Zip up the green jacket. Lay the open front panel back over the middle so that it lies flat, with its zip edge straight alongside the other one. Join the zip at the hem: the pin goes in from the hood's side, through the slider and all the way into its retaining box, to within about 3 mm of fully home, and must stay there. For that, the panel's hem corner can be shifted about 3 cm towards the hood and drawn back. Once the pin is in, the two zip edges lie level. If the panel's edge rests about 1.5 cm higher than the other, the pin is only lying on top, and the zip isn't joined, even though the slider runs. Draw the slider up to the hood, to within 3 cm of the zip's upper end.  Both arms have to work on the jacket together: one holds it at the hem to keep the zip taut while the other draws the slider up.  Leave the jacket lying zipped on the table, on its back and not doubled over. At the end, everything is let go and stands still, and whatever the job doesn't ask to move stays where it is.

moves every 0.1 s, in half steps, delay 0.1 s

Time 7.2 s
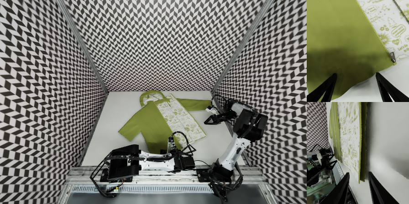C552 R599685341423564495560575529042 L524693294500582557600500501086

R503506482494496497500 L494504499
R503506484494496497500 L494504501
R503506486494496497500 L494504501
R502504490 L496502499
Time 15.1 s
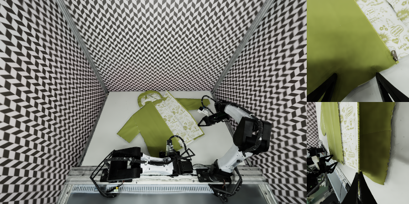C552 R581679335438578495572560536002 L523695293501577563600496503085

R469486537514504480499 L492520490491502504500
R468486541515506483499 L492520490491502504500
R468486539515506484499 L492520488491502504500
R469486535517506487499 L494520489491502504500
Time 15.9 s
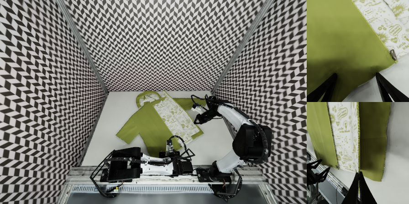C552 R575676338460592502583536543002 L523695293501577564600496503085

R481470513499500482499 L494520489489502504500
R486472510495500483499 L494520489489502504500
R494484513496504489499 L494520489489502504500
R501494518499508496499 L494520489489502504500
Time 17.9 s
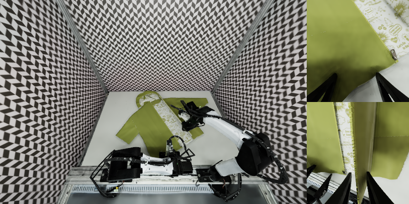C552 R553680327484598508588510547036 L523695293502577564600496503085

R472526507522508502508 L492518490491502506500
R472526511522506504506 L492518490491502506500
R475522514521504506507 L492518490491502506500
R475518516521504506500 L492518490491502506500
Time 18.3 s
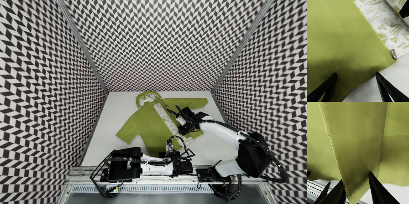C552 R550687324485598511589508545046 L523695293502577564600496503085

R475504516519504506500 L492516490491502504500
R473492513517502505500 L492516490491502504500
R490486519509504518489 L492516490491502506500
R510486522501504529489 L492518490491502506500
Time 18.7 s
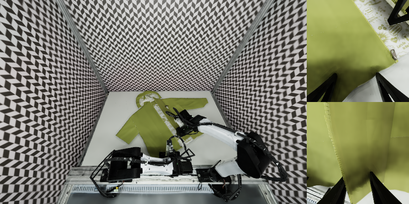C552 R547689324484598514589508545043 L523695293502577564600496503085

R524488523493504539483 L492516490491502504500
R532488522492502545488 L492516490491502504500
R529492518492498545484 L492516490491502506500
R516496511491492549490 L492516490491502506500
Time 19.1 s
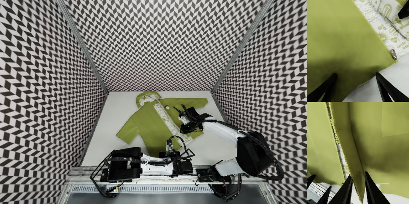C552 R554690328467594508589528535021 L523695293502577564600496503085

R509500508491488547488 L492516490491502506500
R506508503490488543493 L492516490491502506500
R500506500493486537500 L492516490491502506500
R498502500497488526500 L491516492491502506500
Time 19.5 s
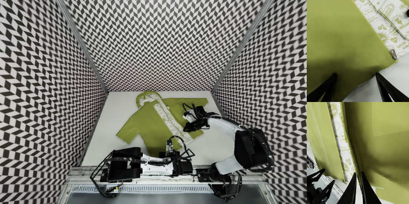C552 R557691329448585502581549532010 L523695293502577564600496503085

R502502502500490520490 L492516490491502506500
R504502503501492518490 L492516490491502506500
R517510509497498516495 L492518490491502506500
R528514511492504513500 L490518490490502508500
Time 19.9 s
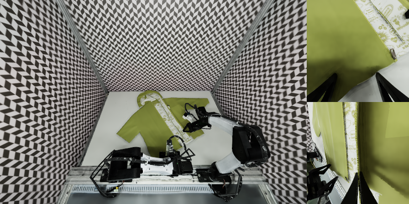C552 R556690329437578498572559537003 L523696293502577563600495502085

R528514511490506508500 L489514492493502507500
R526512511494506501500 L489512492493500505500
R524510511499506494499 L489512492493498503500
R524512511500506490499 L489512492493498503500
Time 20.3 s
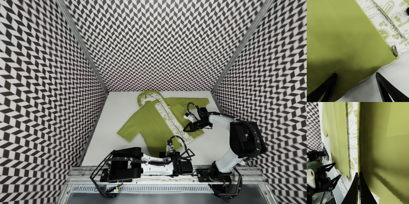C552 R556691329430571494565568534002 L523696293502578563600497501085

R524512511500506488499 L491510492493498503500
R524512511500506488499 L489510492493498503500
R524512511500506488499 L491510492493498503500
R523510510500504488499 L491510492493498503500
R519510510500504490499 L491510492493498503500
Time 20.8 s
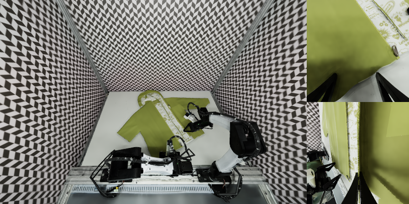C552 R557691329430571494565567535002 L523696293502578563600497500085

R517510509499504492499 L491510492493498503500
R515510507498506491499 L491510492493498503500
R513510506498506491499 L491510492493498503500
R513510506498506491499 L491510492494496501500
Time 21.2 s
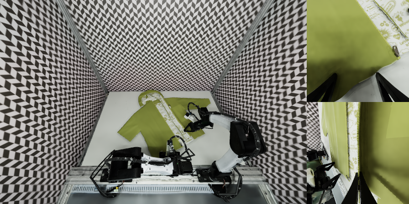C552 R558691329430571494565567535002 L523696293502578563600498500085

R513510506498506491499 L491510492494496501500
R502498502506502479499 L491510492494496501500
R492486497513500464499 L491510492494496501500
R491486494519500451499 L491510492494496501500
R491486494522504445499 L491510492494498501500
R490492490520510449499 L491510492494496501500
